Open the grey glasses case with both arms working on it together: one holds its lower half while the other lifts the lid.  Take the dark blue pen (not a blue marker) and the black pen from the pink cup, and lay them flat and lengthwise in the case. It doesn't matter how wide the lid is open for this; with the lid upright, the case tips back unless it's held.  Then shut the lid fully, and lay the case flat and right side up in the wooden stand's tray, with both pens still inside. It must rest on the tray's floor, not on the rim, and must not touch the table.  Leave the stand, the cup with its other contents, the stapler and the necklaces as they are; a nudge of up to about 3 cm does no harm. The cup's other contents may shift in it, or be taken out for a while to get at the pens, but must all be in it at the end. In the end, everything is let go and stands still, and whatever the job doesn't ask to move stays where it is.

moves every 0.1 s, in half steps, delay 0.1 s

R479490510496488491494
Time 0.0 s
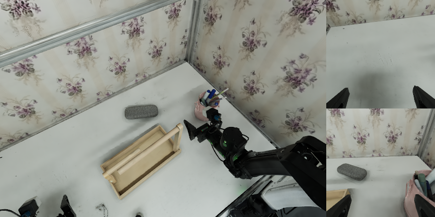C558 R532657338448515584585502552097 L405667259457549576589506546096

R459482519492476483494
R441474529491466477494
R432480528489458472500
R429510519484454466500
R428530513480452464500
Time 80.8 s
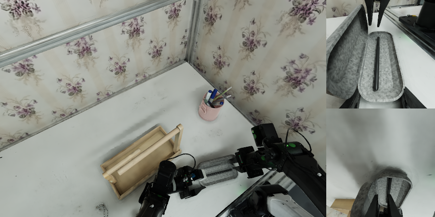C558 R569675293469595510526518405015 L538687282590538522524500403061

R505446470496450491500
R502452478498444492500
R501454487503440492500
R502462497504440490500
R502466504505438492500
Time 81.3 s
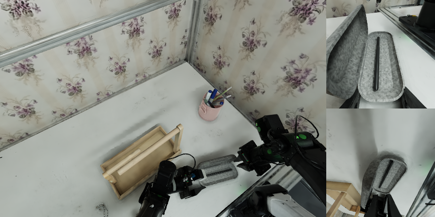C558 R568667292470595503552519417015 L538687282590538522524500403061

R499468513506438490500
R499470521508438491500
R497474527508440491500
R497476531508440491500
R496480536508440491500
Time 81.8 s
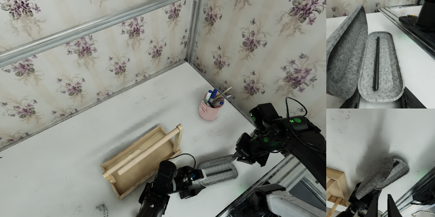C558 R566662298474596496580519443015 L538688282590538522524500403061

R496482540510438492500
R496486543510440492500
R495486544510438492500
R493486548510438492500
R492486550510438492500
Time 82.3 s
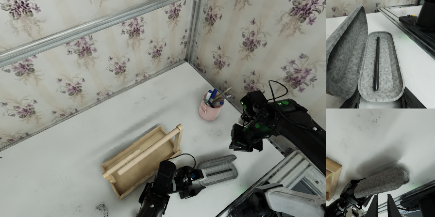C558 R564661307479597493594519471015 L538688282590538522524500403061

R492488550510438492500
R492488550509438494500
R493488548509438494500
R493488548509440494500
R494488546508438491500
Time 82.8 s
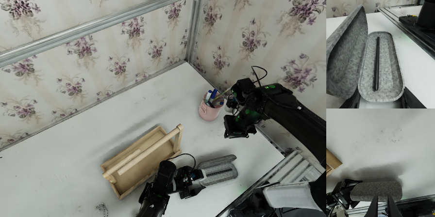C558 R561660318483598493598517506015 L538688282590538522524500403061

R494488546508438491500
R495488544505438492500
R495488542505438492500
R496488540505438492500
R494488539505438492500
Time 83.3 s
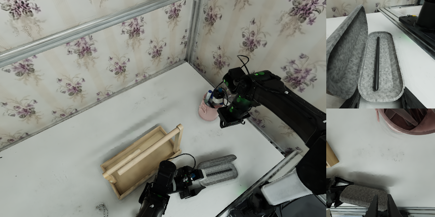C558 R559658329489599495591512540015 L538688282590538522524500403061

R495486537504438490500
R495486537504438490500
R494486536504438490500
R495488535504438490500
R496488533504438490500
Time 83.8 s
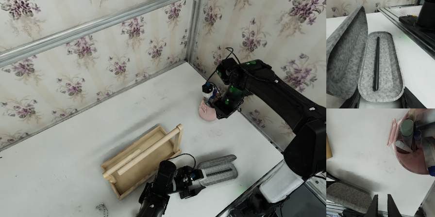C558 R556656338494600499572505569015 L538688282590538522524500403061

R496488533502438489500
R497488534502438489500
R495488535502438489500
R496490533502438489500
R495492535502438489500
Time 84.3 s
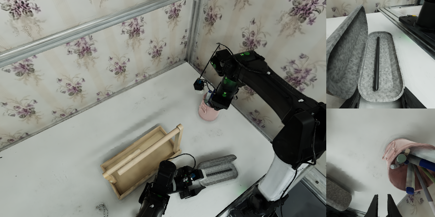C558 R554653348499600504541497591015 L538688282590538522524500403061

R495494535502438489500
R495496537502438489500
R494498536501440491500
R494500532501446491500
R497502524498454492500
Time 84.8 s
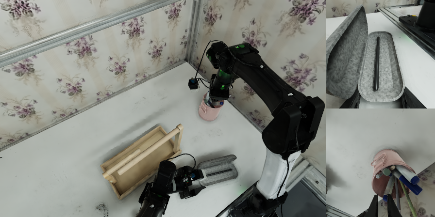C558 R551651356500600509512491599015 L538688282590538522524500403061

R499508513496466491500
R500514507495476492500
R501518503494484494500
R500520504496488495500
R499522509495490497500
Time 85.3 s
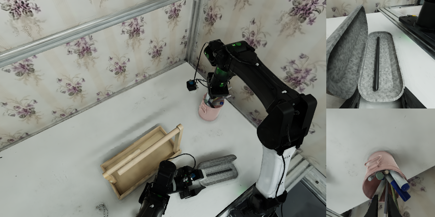C558 R551653359501600509499491600015 L538688282590538522524500403061

R498522511497490498500
R498520506495492497500
R500512504497494498500
R502508501497494498500
R502508501497494498500
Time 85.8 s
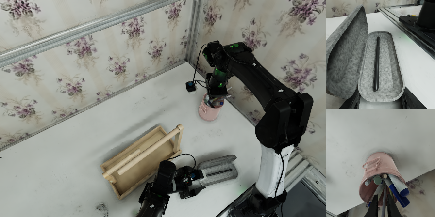C558 R551654360501600509496491600015 L538688282590538522524500403061

R500508500497496498500
R500508500
R500506500
hold
hold
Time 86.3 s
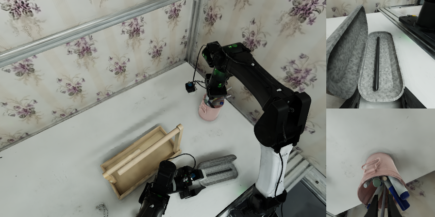C558 R550656360502600508495492600015 L538688282590538522524500403061

R502498497
R502498497
hold
hold
hold
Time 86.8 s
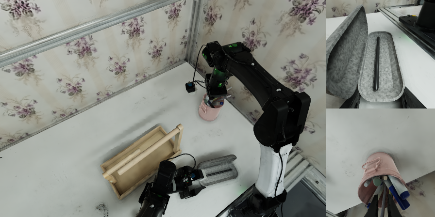C558 R551655360502600508494493600015 L538688282590538522524500403061

hold
R503512499498488496500
R504524498495476490500
R505534496493470488500
R506538494491470487500
R506530494494478491500
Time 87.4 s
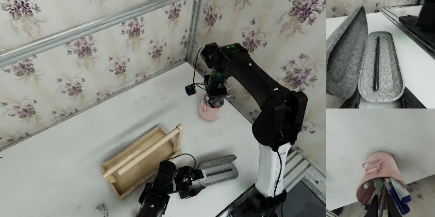C558 R551659360506600505481496598015 L538688282590538522524500403061

R504528498497486493500
R503528499499492497500
R500526500
R502524501
R502524501
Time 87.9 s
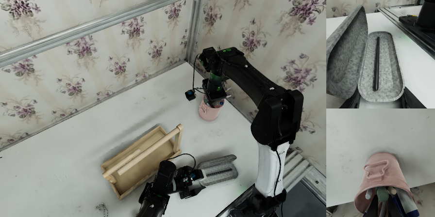C558 R551662359507600504477498597015 L538688282590538522524500403061

R502522501
R501514503
R501508503
R502508501
R501508498
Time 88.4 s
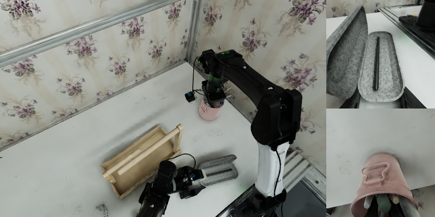C558 R552664360508600504477498597015 L538688282590538522524500403061

R501506498
R501506498
hold
hold
R500496500
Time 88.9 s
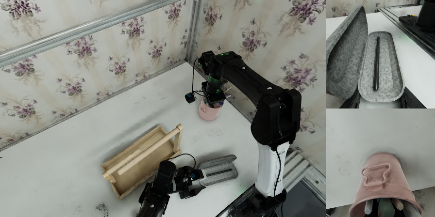C558 R552666359509600504476498597015 L538688282590538522524500403061

R500494500
R500494500
R500494500
R500494500
R500494500
R498494499
R498494499
R498494499
R500494500
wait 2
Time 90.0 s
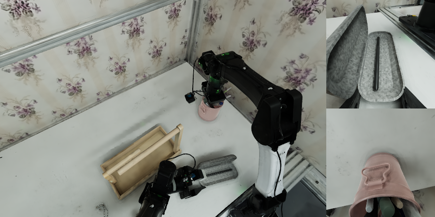C558 R552665359508600505476497597015 L538688282590538522524500403061

hold
R500500500498500499495
R500500500498500499495
R500500500498500499495
R499500502500500500495
R499500502500500500495
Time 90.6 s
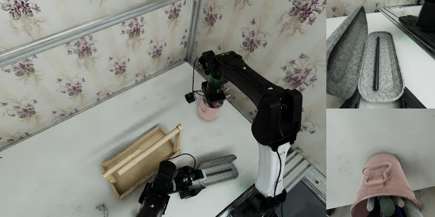C558 R552665359508600504476498597009 L538688282590538522524500403061

R501500503500500500495
R499500502500500500508
hold
R500504500
R501504498
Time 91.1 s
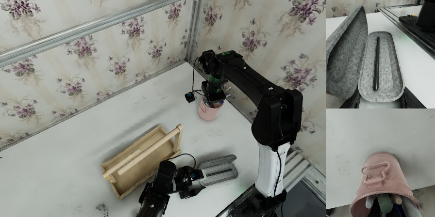C558 R552665360507600505476497597009 L538688282590538522524500403061

R501504498
R501504498
R501504498
R501504498
R501504498
R501504498
R501504498
R501504498
R501504498
R501504498
R501504498
R499504497
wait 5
R497490501
R493480500
R489466498
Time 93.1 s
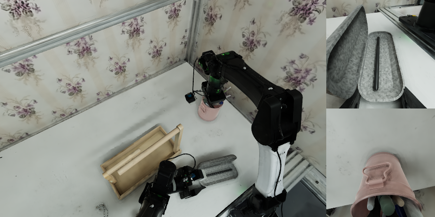C558 R552665359508600504476498597009 L538688282590538522524500403061

R485454498
R478448493506508502500
R473446487511516502500
R472446485516528505500
R474434486523536508500
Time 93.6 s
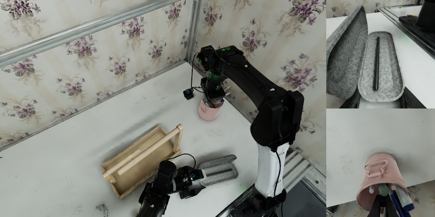C558 R548659358507600506480496598009 L538688282590538522524500403061

R477422488531542510500
R478420490536546511500
R476426497537550512500
R477434499536550511500
R477438502536552511500
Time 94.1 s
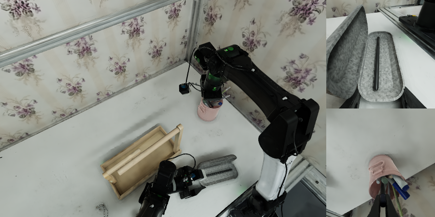C558 R543648354504598520504480598009 L538688282590538522524500403061

R477436502537552512500
R480434502539552513500
R480430502541554514500
R481428504540554516500
R481428504541554517500
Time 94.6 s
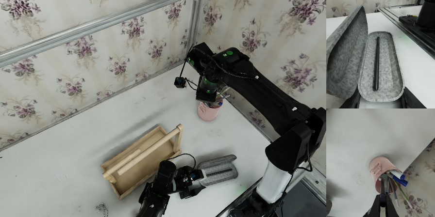C558 R538640351507594534533465588009 L538688282590538522524500403061

R481428504541554517500
R482424505543554518500
R490434508535542515500
R499442513529530511500
R504450517522520510500
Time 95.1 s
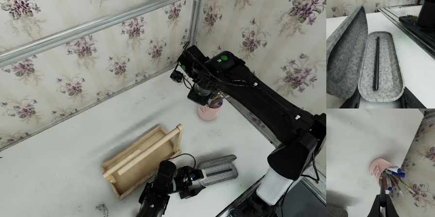C558 R535635350512589543551457575009 L538688282590538522524500403061

R503454514521514508500
R502458511517510506500
R502460511517508506500
R499462509516504505500
R498472506511502505500
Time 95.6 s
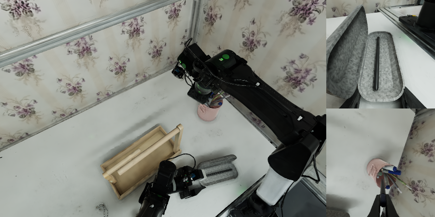C558 R536632351513587547556454569009 L538688282590538522524500403061

R496484507508500503500
R494496506
R496504502
R497506501
R499506502
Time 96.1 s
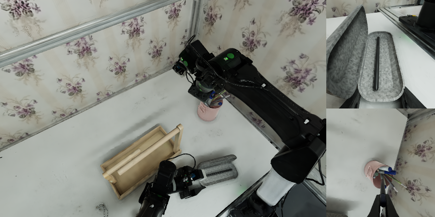C558 R535629351512585551557452567009 L538688282590538522524500403061

R500506500
R500506500
R500506500
R500506500
R500506500
R500506500
R500506500
R500506500
R500506500
R500506500
R500506500
R500506500
R508506479493514507509
R517508461489528514500
R525510445484540521500
R530506434481546526500
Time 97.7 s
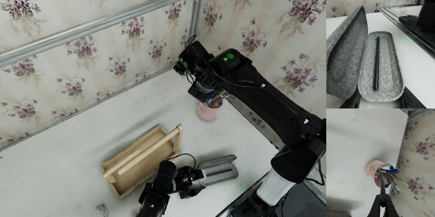C558 R536631349513587547564456564009 L538688282590538522524500403061

R531496429483550530500
R531492429487552532500
R529494433487552532500
R527498435487552532500
R524498440487554532500
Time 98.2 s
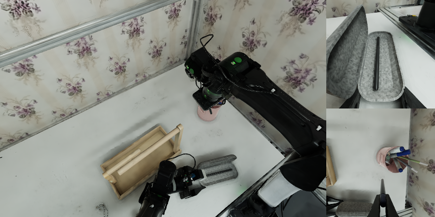C558 R540632338510593536584472546009 L538688282590538522524500403061

R526500441487554532500
R525498442487554532500
R524498440487554532500
R521496440488554533500
R523498438488554533500
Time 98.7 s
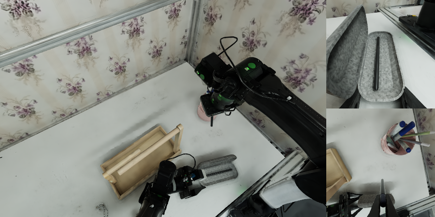C558 R544633329504596528598490520009 L538688282590538522524500403061

R523496438487554535500
R524496440486554534500
R523496438486554534500
R524498437487554532500
R524500432485552531500
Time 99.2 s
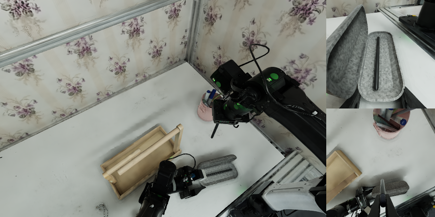C558 R549634318494598521599508489009 L538688282590538522524500403061

R524498432485552531500
R524500432484552533500
R525504431482552531500
R525508428481552530500
R523510430480552528500
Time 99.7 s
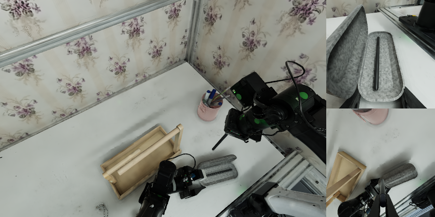C558 R555635305482597518587524456009 L538688282590538522524500403061

R522516429478552527500
R523520430477552525500
R522528431475552524500
R519532434473552523500
R514540438473552521500
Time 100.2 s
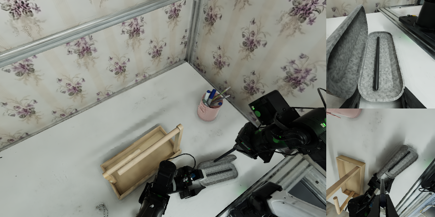C558 R560640295475596515567529432009 L538688282590538522524500403061

R512544441471552519500
R508556450472552518500
R501566461471552515500
R495576471473552513500
R492576479475552513500
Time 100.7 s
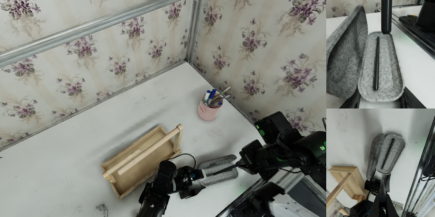C558 R562653285471595508542520411009 L538688282590538522524500403061

R491578487481544512500
R490578494486534510500
R498572503495522508500
R505568510498514506500
R514562519504508505500
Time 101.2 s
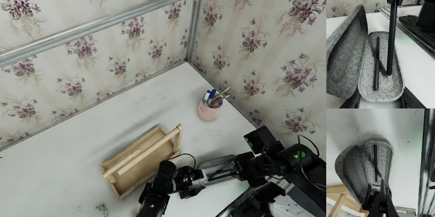C558 R563670283469595504522512403010 L538688282590538522524500403061

R516560520
R513544513
R508536510503494499500
R505532508503494499500
R504534505
